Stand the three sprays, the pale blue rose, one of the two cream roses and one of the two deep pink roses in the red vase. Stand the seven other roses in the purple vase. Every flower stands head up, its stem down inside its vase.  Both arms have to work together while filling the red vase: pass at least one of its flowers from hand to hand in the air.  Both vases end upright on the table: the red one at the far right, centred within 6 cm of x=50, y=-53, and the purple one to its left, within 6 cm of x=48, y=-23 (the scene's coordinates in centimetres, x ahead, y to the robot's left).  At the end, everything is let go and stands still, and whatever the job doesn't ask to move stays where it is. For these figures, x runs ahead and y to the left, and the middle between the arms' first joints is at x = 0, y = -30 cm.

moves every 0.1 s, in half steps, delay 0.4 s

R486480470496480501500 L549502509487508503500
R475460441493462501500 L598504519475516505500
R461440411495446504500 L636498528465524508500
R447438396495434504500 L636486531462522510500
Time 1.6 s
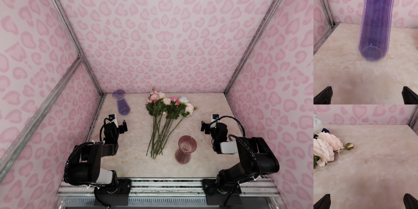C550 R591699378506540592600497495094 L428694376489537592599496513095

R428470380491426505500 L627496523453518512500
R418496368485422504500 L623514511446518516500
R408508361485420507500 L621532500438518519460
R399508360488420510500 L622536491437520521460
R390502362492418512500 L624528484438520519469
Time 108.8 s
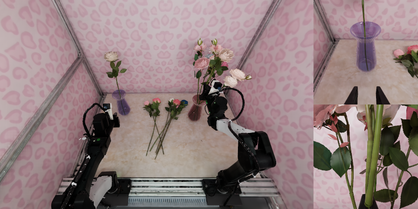C550 R573638407491480597598513512003 L432661369496538593600500504026

R511514491505504503524
R509516492503504503524
R511524494500504503517
R510532497496504501500
R507536499493504501500
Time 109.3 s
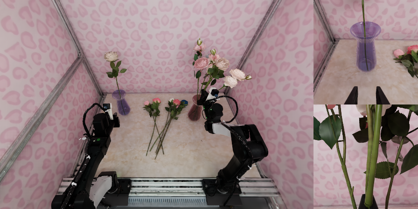C550 R573647407491477597598516512006 L432661369496538593600500504026

R507530502492504499500
R504518502 L538528515480504501500
R501508502 L579558531462508500500
R506496454 L611576538446512500500
R509484407 L610584534440506502500
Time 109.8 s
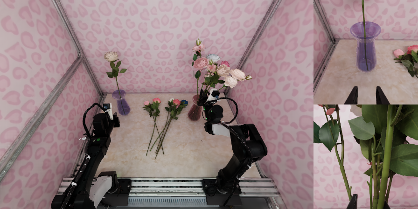C550 R574649406493476597598517511025 L432661369496538593600500504026

R513472373491498495500 L603586522437500505500
R511446367489496493500 L602580518438498506500
R501474383473492486500 L602588515437496508500
R490530400448488478500 L599596507434496510500
R480586408428484468500 L595602503434496510500
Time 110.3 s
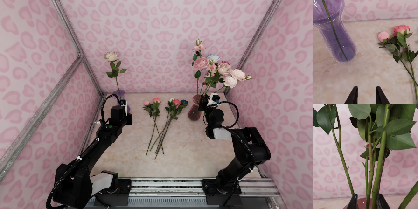C550 R575653398494482598598517509025 L453673376506561579600499493026

R474620405415482466500 L592604500435498512500
R473634393411480464500 L587612493436502511500
R471632382410480465500 L588618488436504511500
R473596413432482473500 L549588475451502509500
R481556445456486481500 L515552465466500509500
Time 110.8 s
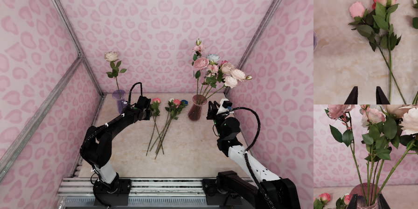C550 R578644372491497600599510510025 L481690385506587549599499489026

R491532474476492489500 L486518457478498508500
R490512485487492493500 L484502471487498506500
R490492490497494497500 L487500477488498504500
R489480493503494497500 L486498480491498505500
R489478496504494499500 L489498483493498504500
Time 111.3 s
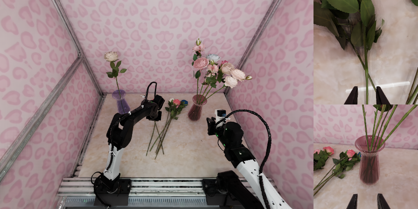C550 R575661358486535593599502515025 L493705386504596528599499486026

R494480499 L491496489
R497486500 L495496494
R497494500 L499494498
L501494502
L501492504
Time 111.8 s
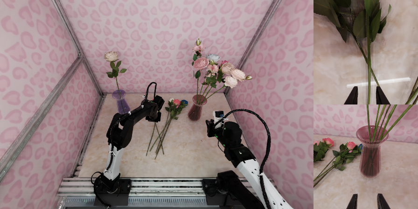C550 R574662357485538591599500517025 L492706384503597524599501487026

L501494504
L503494503
L501496502
L501496502
L501496502
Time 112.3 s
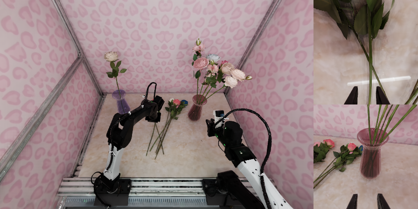C550 R574661357484538591598500517025 L492706383502597523599501487026

L501496502
L501496502
hold
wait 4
L504520507
L507536512500502500500
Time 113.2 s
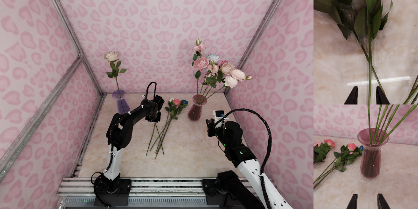C550 R574660357484537591598500517025 L492705383502597524599501487026

L509548514
L506560511
L504566505494502505500
L499572498492502506500
L496572495491502508500
L495570494491502508500
L492574491489502506500
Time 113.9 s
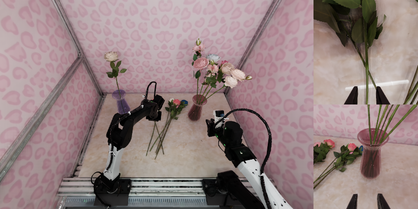C550 R574660357484537591598500517025 L493705386505596528599499487026

L490578488488502507500
L490578485488502507500
L492574484488504507500
L492568484488504507500
L490562485489502509500
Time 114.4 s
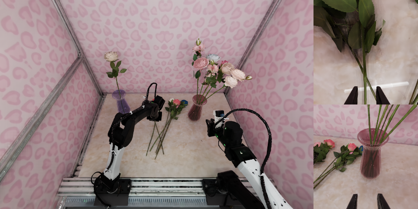C550 R574660357484537591598500517025 L494708388505596529599498487026

L490560485489502509500
L489560483489502509500
L488560482488502510500
L489552483489502509500
L491532489492502506500
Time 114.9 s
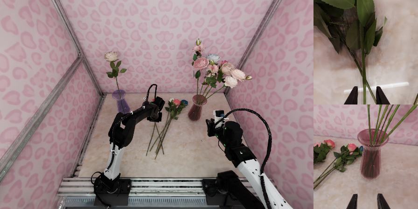C550 R574660357484537591598500517025 L495710388506596529599498487026

L495508497
L498496501
L500494500
L498494501
L498494501
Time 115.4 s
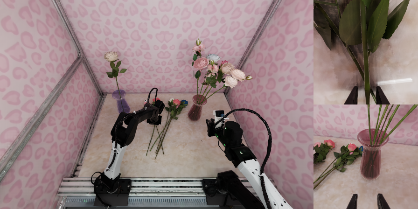C550 R574660357484537591598500517025 L493718386502597523599501486026

L498494501
L500494500
L500494500
L500494500
L500494500
L501494502
L503494503
L503494503
L501494504
L501494504
L501494504
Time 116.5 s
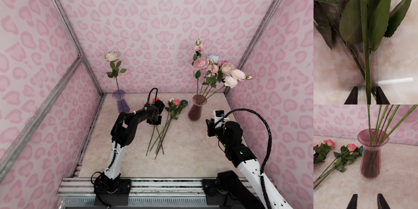C550 R574660357484537591598500517025 L493718385502597523599502486026

L503494503
L503494503
L503490503
L503488503
L501488502
L500492500
L499494498500500500474
L499494498502500499474
L499494498502500499491
L499494498
L500496497
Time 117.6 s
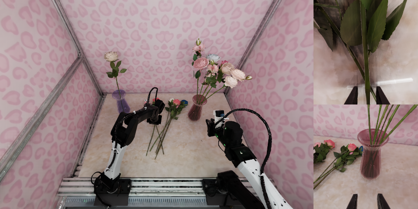C550 R574660357484537591598500517025 L493717386502597523599501486009

L500496497
hold
hold
L499476498503500500499
L500444503507500496499
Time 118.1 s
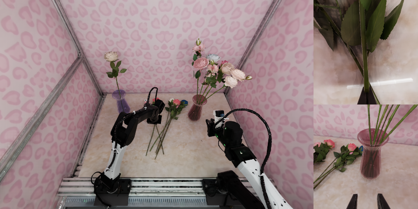C550 R574660357484537591598500517025 L493717386502597524599501486002

L499412506515500496499
L498392507519498495499
L498370507530498496499
L497356505539496497499
L500346503547494498499
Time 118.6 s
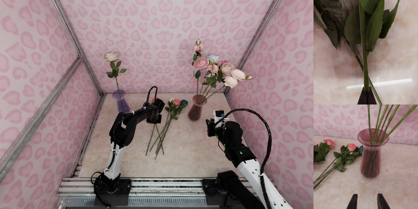C550 R574660357484537591598500517025 L493711386504596527599500486002

L501344504552494497499
L493346511556492496499
L482350520559490493499
L458354524561488492499
L442352530563490492499
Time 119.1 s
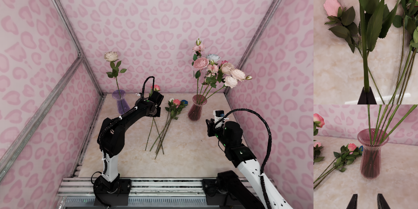C550 R574660357484537591598500517025 L493680386508586551599499487002

L430350534563490492499
L421346539565488494499
L420342542562488494499
L425342538560490495499
L430342534560492495499
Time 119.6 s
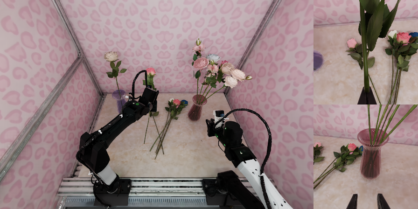C550 R574660357484537591598500517025 L486655386509566575600498490002

L430340528559492496499
L431336523559492496499
L436330519559494496499
L437318515560496495499
L436302511563498495499
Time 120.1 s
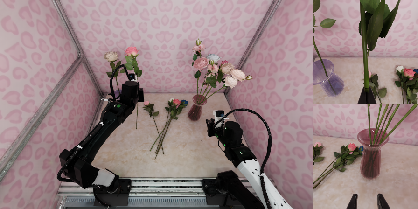C550 R574660357484537591598500517025 L468628390503536593600496499002

L433302516569498496499
L428308522570498497499
L431366561556502499500
L437420600540506501500
L447476628523510502500
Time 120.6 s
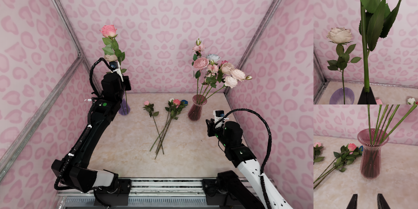C550 R574660357484537591598500517025 L449600393493506600599493508001

L456510633513514503500
L472516605511516501500
L482506576518514500500
L499482540521512501500
L508464522523512499500
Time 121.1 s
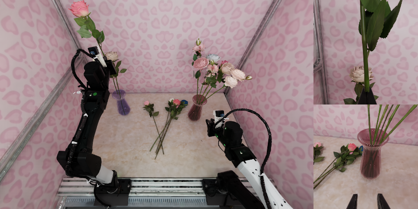C550 R574660357484537591598500517025 L432588406487488599599490512001

L511464514520510499499
L509470514516508500500
L507476515514506501499
L505476516514506501499
L503478513513504500499
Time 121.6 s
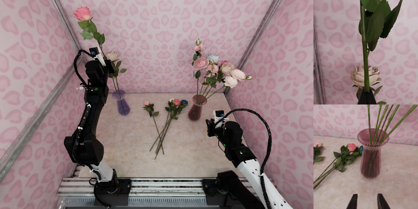C550 R574660357484537591598500517025 L428594417491488599599490508002

L502482509510502500499
L501484502507502499499
L500488497
L500492497
hold
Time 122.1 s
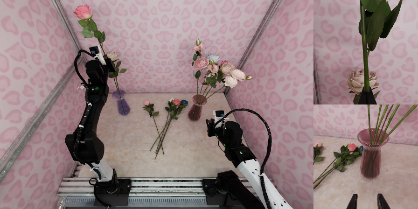C550 R574660357484537591598500517025 L428593419493484599599490505002

L500504500
L500504500
L500504500
L500504500
L500504500
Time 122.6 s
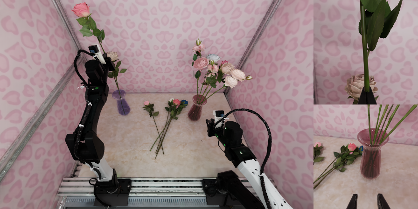C550 R574660357484537591598500517025 L428590419494481598599489504002

L500504500
L500504500
L500504500
L500504500
L500504500
L500504500
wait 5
L501530502498500501499
L504562505498498504499
L502600506495498504499
L498608501
L495596494504498502499
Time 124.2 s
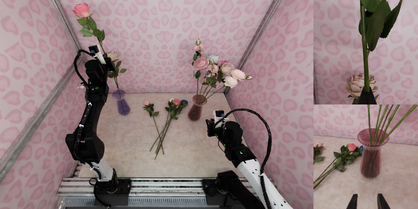C550 R574660357484537591598500517025 L428591419494482598599489504002

L494578487511498501499
L496566485514498499499
L494568487514498499499
L495572491513498497499
L496584495509498495499
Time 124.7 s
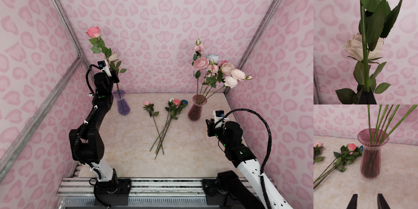C550 R574660357484537591598500517025 L428619422494494600599489505002

L496598501506498495499
L495610504503498495499
L497592503505498496499
L496566498507498496499
L496528495510498500499
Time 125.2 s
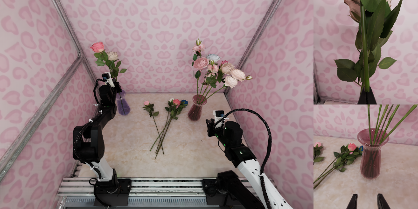C550 R574660357484537591598500517025 L428637421494493600599488505002

L498504494510498500499
L498498494508498501525
L496504495506498501525
L496508495503498500518
L497514497
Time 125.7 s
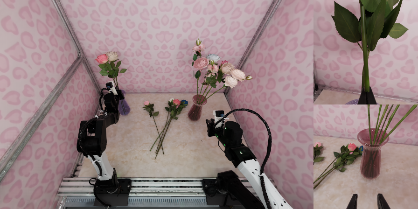C550 R574660357484537591598500517025 L428652421493495600599486506002

L497516497
L499516498
L502502455
L505488411
L519478381493504501500
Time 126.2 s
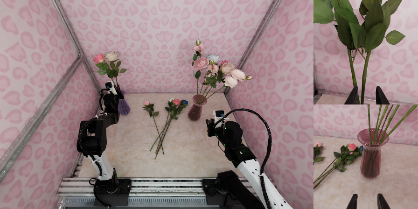C550 R574660357484537591598500517025 L428651421493491599599486506026

L534458377491508505500
L571484416474512509500
L606534450455518514500
L634586478436522516500
L635614485426520519500
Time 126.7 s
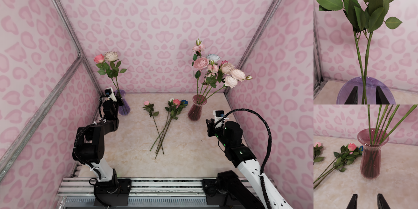C550 R574660357484537591598500517025 L428654408492496600599486507026

L628600486427516521500
L625590486430516521500
L624598479428514522519
L621606468425514522519
L620606457425514522510
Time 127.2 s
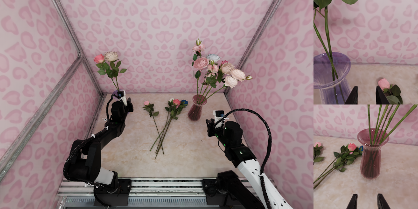C550 R574660357484537591598500517025 L452660399506521598600492495026

L615602448425514522500
L609600437425512522500
L606600427425512522500
L598604418425512522500
L594606410424514523500
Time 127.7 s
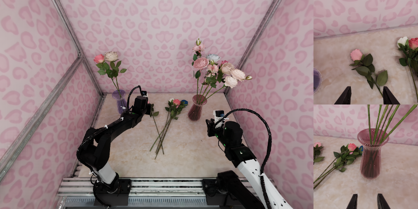C550 R574660357484537591598500517025 L485678396516561577598500480044

L585608408422516525500
L575608408423518526500
L536576421441512522500
L500542433460506517500
L476508445473500511500
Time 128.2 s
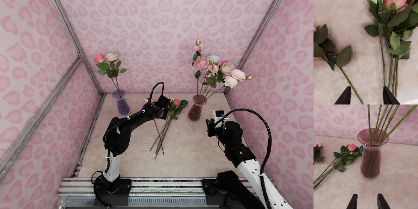C550 R574660357484537591598500517025 L508694389516585550595501469044

L479488465484498508500
L483486473487498506500
L485484476489498506500
L486486480491500505500
L488492482493500504500
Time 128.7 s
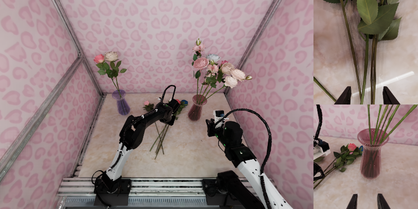C550 R574660357484537591598500517025 L518708381511596526592500462044

L490492488
L495492494
L499490498
L501488502
L503488503
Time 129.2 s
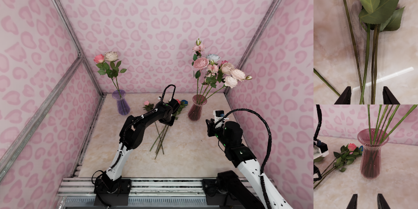C550 R574660357484537591598500517025 L516707379508597522593500462044

L503488503
L503490503
L503492503
L501496504
hold
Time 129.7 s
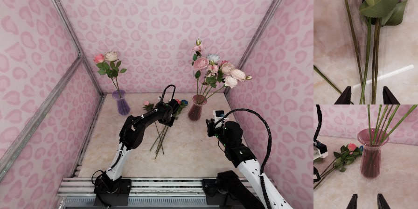C550 R574660357484537591598500517025 L515707378508598520593501462044

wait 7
L500504500
L500504500
L499524498
L499540498500504503500
L497552497
L494558492497506505500
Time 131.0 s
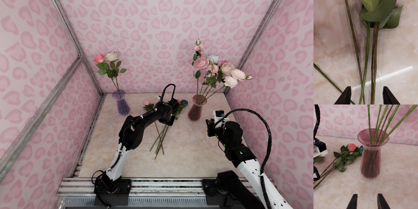C550 R574660357484537591598500517025 L516705378509597522593500462044

L491554492497506505500
L492552494497504505500
L492552491495504507500
L492552491495504507500
L490556488494504508500
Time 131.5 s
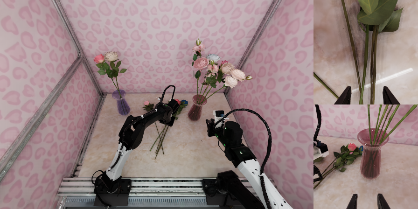C550 R574660357484537591598500517025 L517708379511597524592499461044

L487562487492502509500
L486562486492502509500
L487560487492502509500
L485560484490502510500
L486556486490502510500
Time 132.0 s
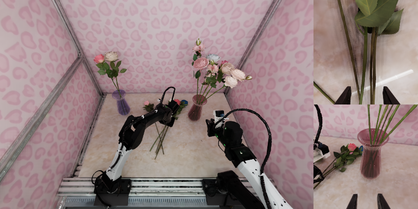C550 R574660357484537591598500517025 L517710380512596525592499461044

L485554484490502510500
L485554484490502510500
L485554484490502510500
L486548486492502509500
L490532490495502507500
L495510497
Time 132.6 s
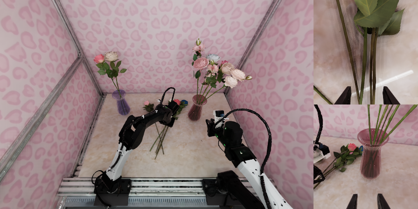C550 R574660357484537591598500517025 L518711380512596526592499461044

L500496503
L500494503
L498494501
L498494501
L498494501
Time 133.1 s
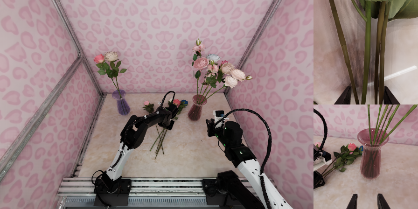C550 R574660357484537591598500517025 L516718378508597521592501460044

L500494500
L500494500
L500494500
L500494500
L500494500
L500494500
L500496500
L500496500
L500496500
L500496500
L500496500
L500496500500500500460
L499496498500500500460
L499496498500500500477
L500496500500500500495
L500496500
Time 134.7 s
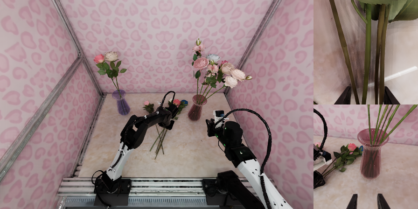C550 R574660357484537591598500517025 L516718378508597522592501460023

L500496500
L500496500
L500496500
L501466502505500496498
L503436503508500494498
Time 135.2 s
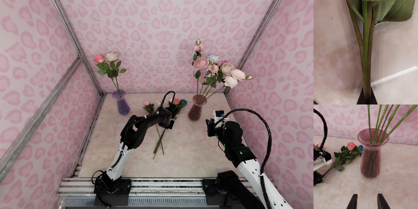C550 R574660357484537591598500517025 L515718378508597522592501460003

L504404507514500491498
L506386511520498489498
L509360514531494485498
L508342516545490482498
L508330516552488478498
L512326518556486477498
L504330527561484476498
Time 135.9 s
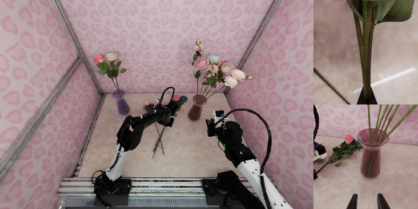C550 R574660357484537591598500517025 L515704378511595528592501461003

L489338534561482476498
L456350544559482480498
L433352554559482480498
L418354561559484483498
L406352569559484483498
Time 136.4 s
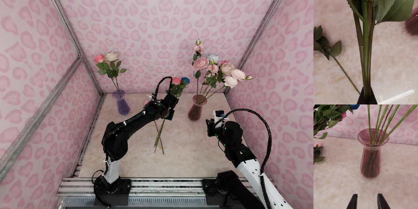C550 R574660357484537591598500517025 L513671378518581556594502466003

L408348565560484485498
L415346557558486486498
L418342551560488488498
L417340547560488488498
L415338541561486489498
